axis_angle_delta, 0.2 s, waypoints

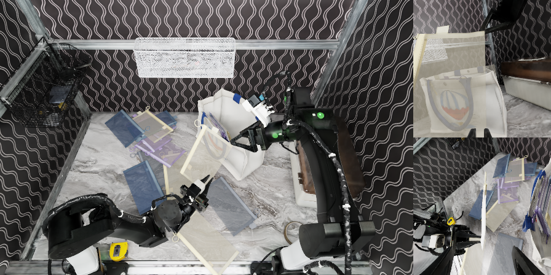R 302 -155 353, 24 82 -52, 76 -49 -43, 69. L 249 -64 193, 79 -61 8, -59 -79 -18, 11. Camera -129 -55 885, 63 0 -78, 0 -100 0

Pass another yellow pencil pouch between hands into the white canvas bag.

right position: 0.7 2.3 -1.3; rotation: 0.01 -0.50 -0.86 0.2; gripper: 7.0
left position: 0.0 0.0 -0.3; rotation: 0.88 0.38 0.27 0.7; gripper: 0.0
